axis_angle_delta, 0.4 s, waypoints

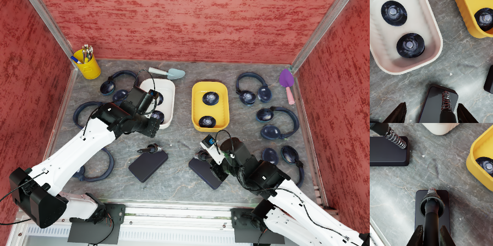R 185 -113 159, 40 46 -79, 76 -66 0, 16. L 302 113 183, 36 -20 -91, -40 -92 5, 57. Camera -26 -18 901, 43 0 -90, 3 -100 1

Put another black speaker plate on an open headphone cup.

right position: -0.4 -0.4 0.4; rotation: -0.86 0.51 0.00 0.7; gripper: 0.0
left position: 10.9 0.6 -4.9; rotation: 0.05 0.36 0.93 13.8; gripper: 5.9
